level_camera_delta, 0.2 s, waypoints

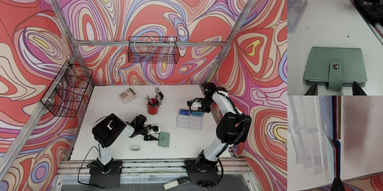R 426 747 472, 2 99 10, 16 -10 98, 0. L 103 848 311, 88 45 -15, -15 -2 -99, 43. Camera 888, 0 77 63, 100 -1 0

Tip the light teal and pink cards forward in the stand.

R501504502498500500500 L500499499500501500500
